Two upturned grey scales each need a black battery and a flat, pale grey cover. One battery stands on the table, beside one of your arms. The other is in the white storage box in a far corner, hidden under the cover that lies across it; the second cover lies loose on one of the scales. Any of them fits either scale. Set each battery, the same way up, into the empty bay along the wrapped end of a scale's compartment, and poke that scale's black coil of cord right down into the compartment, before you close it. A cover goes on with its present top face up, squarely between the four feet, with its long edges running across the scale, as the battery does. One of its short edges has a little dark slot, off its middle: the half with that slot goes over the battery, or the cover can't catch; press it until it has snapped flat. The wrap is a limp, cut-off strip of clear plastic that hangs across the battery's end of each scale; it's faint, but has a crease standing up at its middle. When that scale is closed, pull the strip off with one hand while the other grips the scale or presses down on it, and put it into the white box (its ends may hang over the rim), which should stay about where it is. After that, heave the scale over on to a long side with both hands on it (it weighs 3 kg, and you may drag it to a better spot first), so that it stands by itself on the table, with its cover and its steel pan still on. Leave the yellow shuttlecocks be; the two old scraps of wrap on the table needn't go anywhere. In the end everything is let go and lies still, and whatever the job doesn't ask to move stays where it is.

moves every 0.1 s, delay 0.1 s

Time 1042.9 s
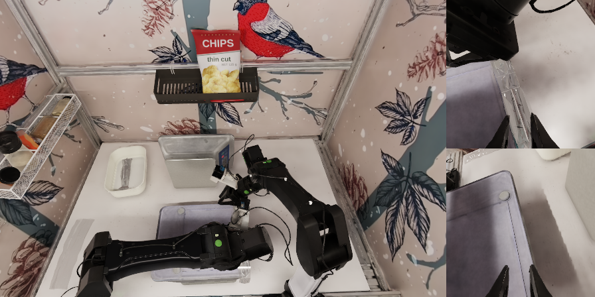C548 R497684355427568497517522596020 L515678328523571566596495472020

L505496505506491495500
L501495505505493497500
L499494506504495498500
L499494506503497499500
L498495505503497500500
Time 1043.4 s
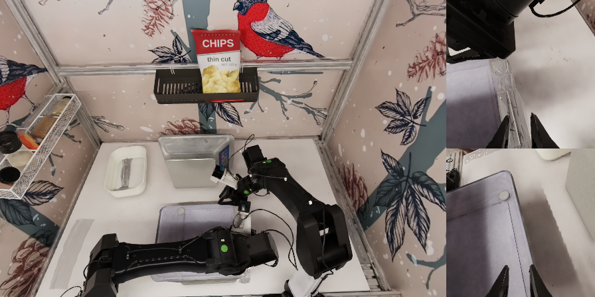C548 R497684355427568497517522596020 L516678328522569570597492477020

L498496505503498500500
L498497504
L498499503
L499500502
hold
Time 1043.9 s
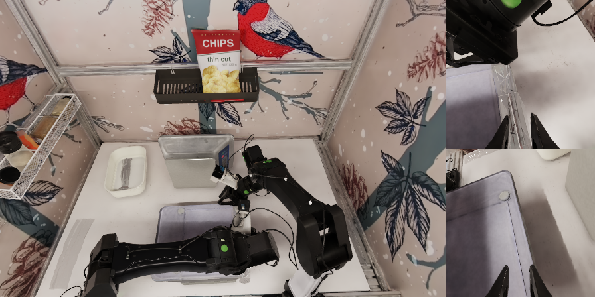C548 R497684355427568497517522596020 L516677329521567572597492479020

hold
hold
R501515499 L500510501499500500519
R501526499 L500517502499500500519
R502529498 L500518502499500500511
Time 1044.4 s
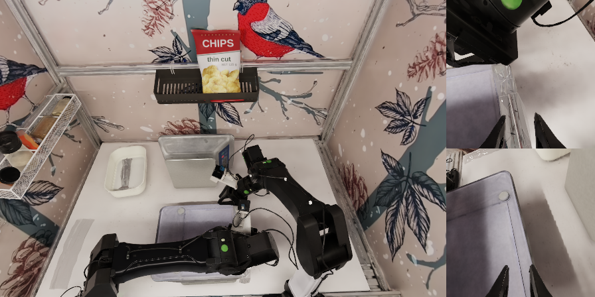C548 R497686355427568498517522596020 L516678329521566572597492479038

R503530498498500499500 L499523502
R503525499499500498500 L500523503
R503522498 L500522504
R505521497498500496500 L500519504
R507519496498501495500 L501515504
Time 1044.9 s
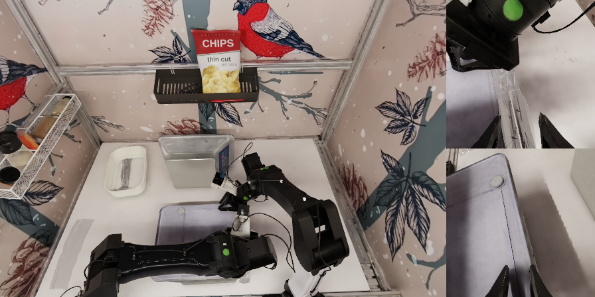C548 R497693355427568496517523596020 L516684329520566572598493479039

R509522494497501493500 L501514503
R511524493496501492500 L500514503
R512527492495501491500 L499514503
R513529491494502490500 L498515503
R515532490493502489500 L499515502
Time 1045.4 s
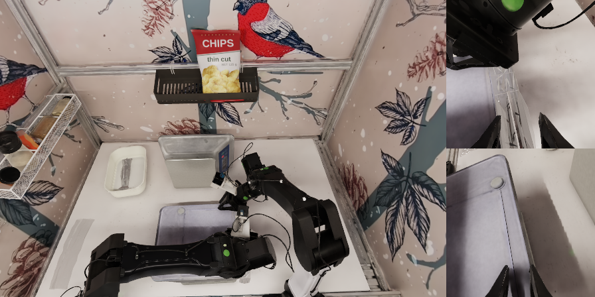C548 R497693355427568496516523596020 L516687330521566572598491480039

R514532489493502489500 L499513502
R514531489493502489500 L499511501
R514531489493502489500 L498510501
R514531489493502489500 L498509501
R514531489493502489500 L497509501
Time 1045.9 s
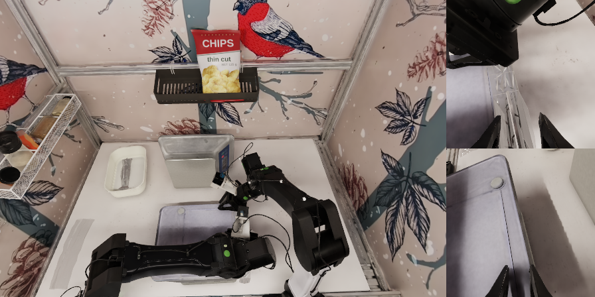C548 R497693355426568496516523596020 L517688330521566572597491480039

R514531489493502489500 L497509501
R514531489493502489500 L498507501
R514531489493502489500 L500504500
R514531489493502489500 L501501499
R514531489493502489500 L501501498
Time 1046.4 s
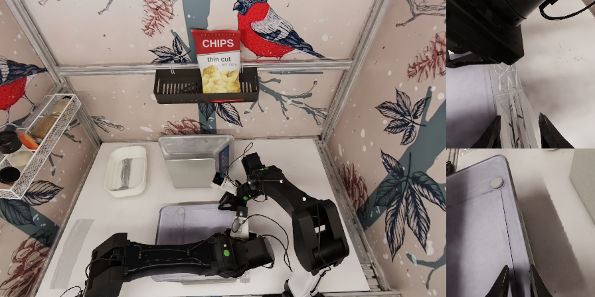C548 R497693355426568496516523596020 L516690331520566572598493479039

R514531489493502489500 L501501499
R514531489493502489500 L501501498
R514531489493502489500 L501501498
R514531489493502489500 L501501499
R514531489493502489500
R514531489493502489500 L501501499
R514531489493502489500
R514531489493502489500
R514531489493502489500 L500499499
R514531489493502489500 L500497499
R514531489493502489500 L500497499
R514531489493502489500 L500497499
R514531489493502489500 L500497499
R514531489493502489500 L500497499
R514531489493502489500 L500497499
R514531489493502489500 L500497499
R514531489493502489500 L500497499
R514531489493502489500 L500498499
R514531489493502489500 L500498499
R514531489493502489500 L500497499
R514531489493502489500 L500497499
R514531489493502489500 L500498500
R514531489493502489500 L501497500
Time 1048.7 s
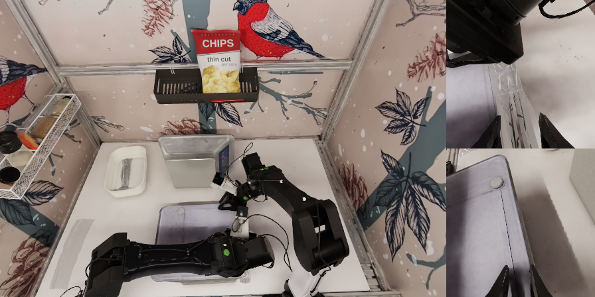C548 R497693355426568496516523596020 L516690331520567571597493479039

R514531489493502489500 L501497500
R514531489493502489500 L501497500
R514531489493502489500 L501498501
R514531489493502489500 L500498501
R514531489493502489500 L500498501
R514531489493502489500 L501498501
R514531489493502489500 L500498501
R514531489493502489500 L500498501
R514531489493502489500 L500498501
R514531489493502489500 L500498501
R514531489493502489500 L500498501
R514531489493502489500 L501498501
R514531489493502489500 L500497501501499500460
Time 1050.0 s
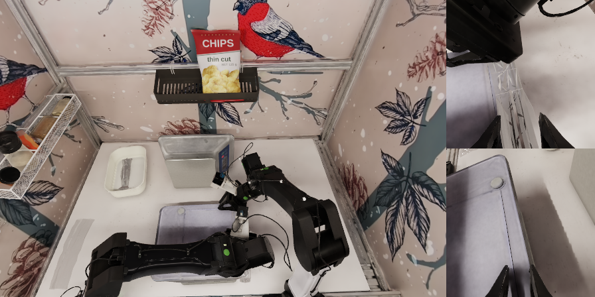C548 R497693355426568496516523596020 L516690330520568571597493479039

R514531489493502489500 L500496501501499500460
R514531489493502489500 L500500500500500500482
R514531489493502489500 L500500500500500500500
R514531489493502489500
R514531489493502489500
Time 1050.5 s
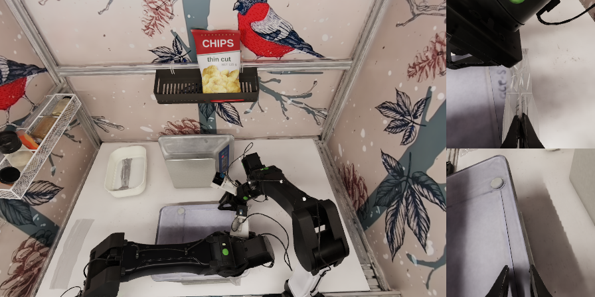C548 R497693355426568496516523596020 L516688330521567571597492479002

R514531489493502489500
R514531489493502489500
R514531489493502489500 L498487496
R514531489492502489500 L498475490501499501498
R514531489493502489500 L493461489500499502498
R514531489493502489500 L489453488
R514531489493502489500 L485465492500499504498
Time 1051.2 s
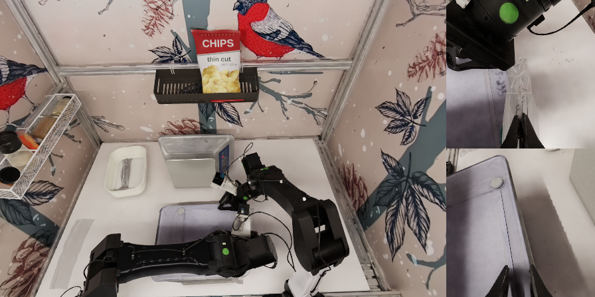C548 R497693355426568496516523596020 L517681328522567571597490478002

R514531489493502489500 L477466496500500505498
R514531489492502489500 L471466499499502506498
R514531489492502489500 L468460500499503506498
R514531489493502489500 L472465501499503505498
R514531489493502489500 L466466504500503507498
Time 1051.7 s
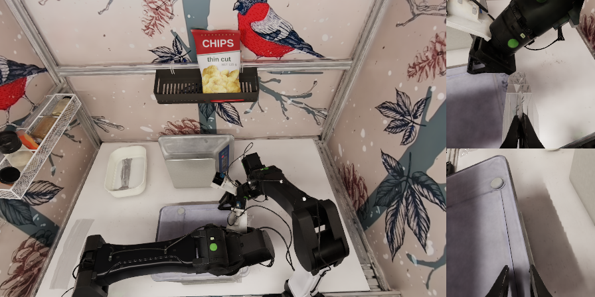C548 R497693355426568496516523596020 L513665325527568568596487475002

R514531489493502489500 L462470504499503508498
R514531489493502489500 L462469503499504508498
R514531489493502489500 L471473501499504506498
R514531489493502489500 L469474504499504505498
R514531489493502489500 L465477508498504505498
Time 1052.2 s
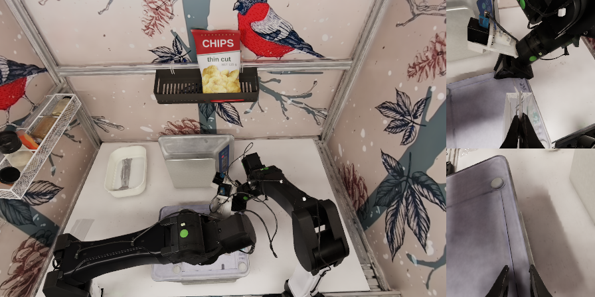C548 R497693355426568496516523596020 L502654326526570567596492472002

R514531489493502489500 L460478512498503505498
R514531489493502489500 L468482509498503504498
R514531489493502489500 L468489512498501504498
R514531489492502489500 L468496517498499505498
R514531489493502489500 L464498523498496505498
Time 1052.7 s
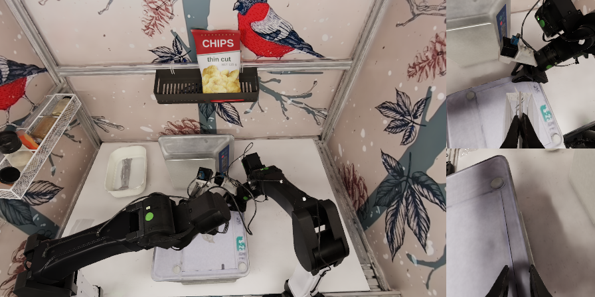C548 R497693355426568496516523596020 L489645332525571566596492472002

R514531489492502489500 L470501518498497505498
R514531489493502489500 L469503516498497504498
R514531489493502489500 L467505516498498504498
R514531489493502489500 L462506521498496504498
R514531489493502489500 L471502517499497502498
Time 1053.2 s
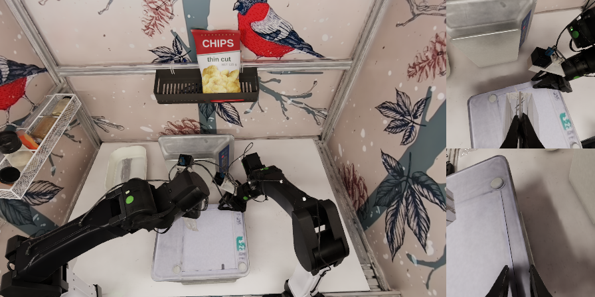C548 R497693355426568496516523596020 L477645340518573566598494480002

R514531489493502489500 L472502515499498501498
R514531489493502489500 L471504514499498501498
R514531489493502489500 L464505518499496501498
R514531489493502489500 L472502514500497501498
R511524491495501492500 L475501516500497501498
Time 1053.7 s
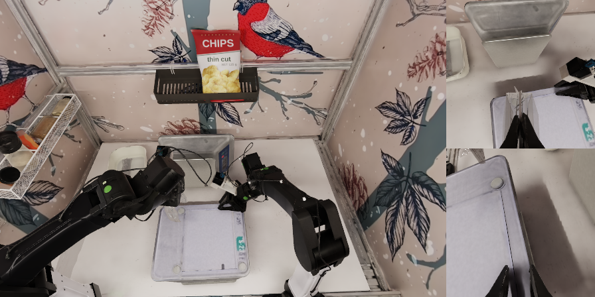C548 R497693355426568496516523596020 L460644347511574566599495489002

R507516494497501495500 L475502520500497501498
R503509496498500498500 L468504526500495501498
R503508497 L475504521500497501498
R508494497499500498500 L480501523501499500498
R513480497 L483500528501500500498
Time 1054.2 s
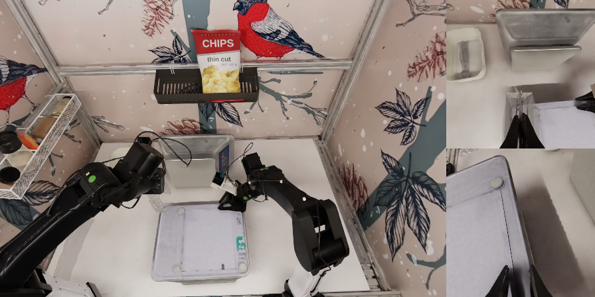C548 R497693355426568496516523596020 L449645355505574567600496497002

R516466498500501499500 L479501536501499500498
R513468498 L485502530
R515477492497503500500 L491502534501501500498
R518485487492506501500 L494500539502501500498
R521487488490508501500 L491497547503499500498
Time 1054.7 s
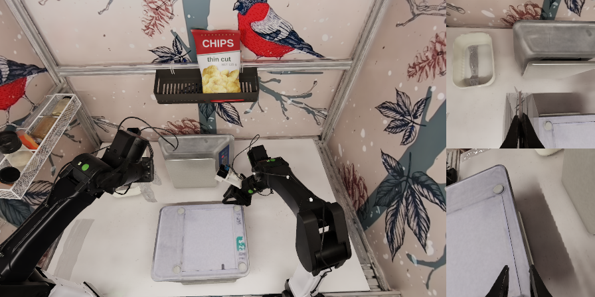C548 R502685356427568497520525595020 L439645366502575567600496502002

R515487489492507502500 L494497539503500500498
R514487488491508503500 L492498537503500500498
R515487487490509503500 L488498538503500499498
R518488486488511503500 L482498544504499500498
R515490487490509503500 L487499538503500500498
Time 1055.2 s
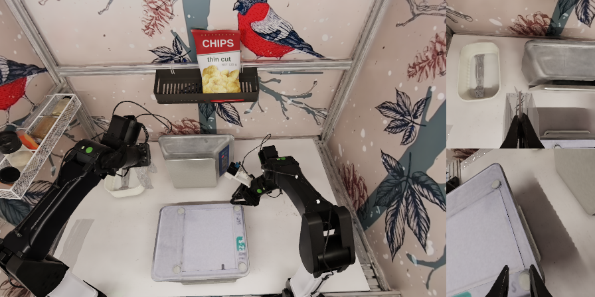C548 R510683355426567499530535589020 L432645380498574568600497507002

R513491485489509503500 L487501536503501500498
R514492483488510504500 L484501536503501500498
R517493482487511504500 L477500541504500500498
R513494482488509503500 L482500536504500500498
R511493482488509504500 L482501535504501501498
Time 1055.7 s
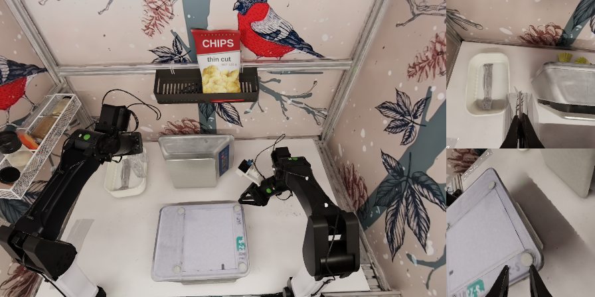C548 R516682354425566501539544581020 L424646390495573568599497511002

R511493481488510504500 L480502534504501501498
R513492480487511505500 L473501539505500501498
R511492483489509504500 L478501533504500501498
R508493482488509504500 L477503532504501501498
R507493481487510505500 L476504531504501501498
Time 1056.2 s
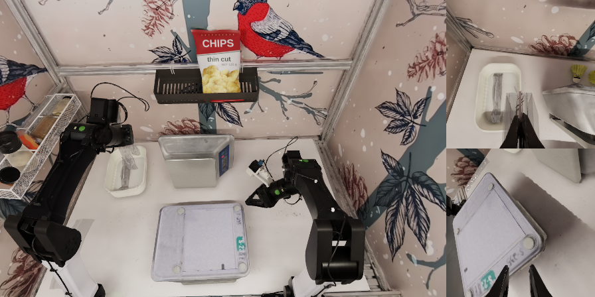C548 R521680351423563503547555569020 L413647401491572569599499514002

R509493480486511505500 L469505534505500501498
R506493482489509505500 L474504530505500501498
R505493481488510505500 L479514527504501501498
R506494479486512506500 L483522526505502501498
R507494480486513506500 L483528525504502501498
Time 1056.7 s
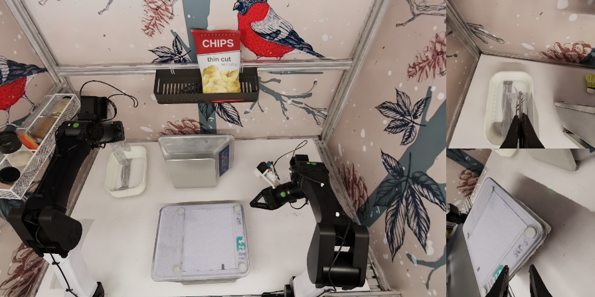C548 R525679347421561505553564555020 L402650409488569571599499517002

R507495479485513507500 L487540520503502501498
R505496478485513508500 L493540517504502500498
R504497478485513508500 L499537514504502500498
R504498476485512508500 L500530512506502500498
R503498474484512509500 L500524513509502500498
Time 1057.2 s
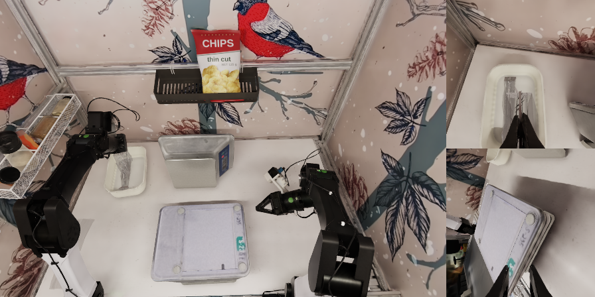C548 R529679343418557510556574538020 L399670410488573567598501517002

R503499474484511509500 L500522512509502500498
R500499478488507507500 L499523511509502500498
R497497484492503505500 L499522512509501500498
R495496488495501504500 L499521511509501500498
R496496490496501503500 L499526511508501500498
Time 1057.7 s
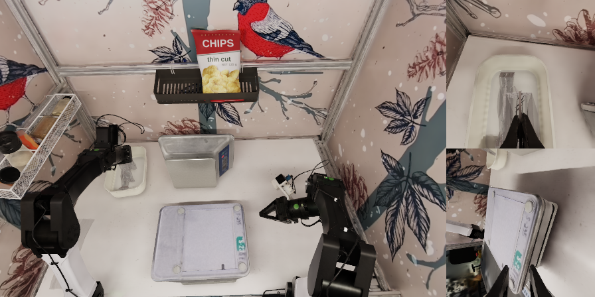C548 R531679338416553511554581523020 L399686411488572568599501517002

R496497491497501503500 L499529511507501500498
R496497491497501502500 L499535508504501500498
R497498492498501502500 L499529508503501500498
R498498494 L499528508
R499499497 L499526507
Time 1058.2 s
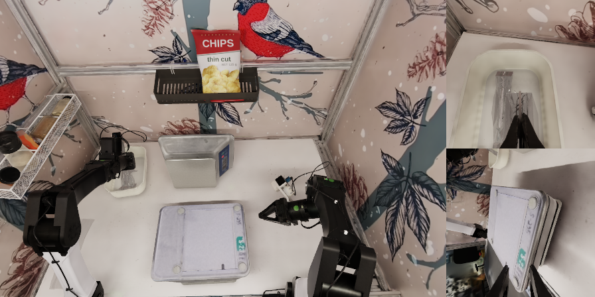C548 R530678336415552511553582521020 L399694412488569572599500517002

L499527506
L499527505
L499524504
L499521504
L499520504
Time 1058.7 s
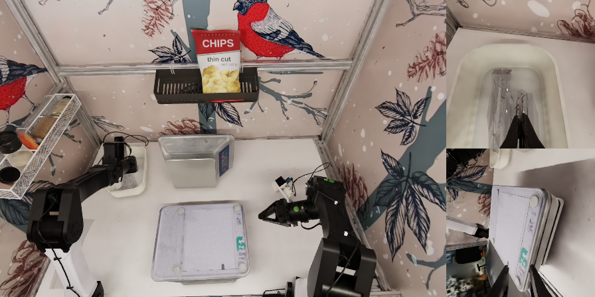C548 R530678335415551510552583520020 L399699412488568572599500517002

L499522503
L499524501
L499525499
L499525498497501499498
L500525497496501499498
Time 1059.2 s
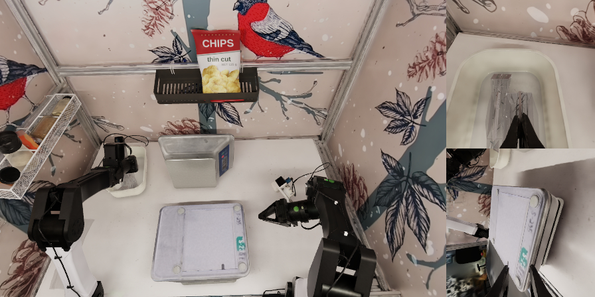C548 R530678335415551511552583520020 L399700414488565575599499517002

L500525497496501499498
L499523497496501499498
L499521497497501499498
L499516498
L499508499
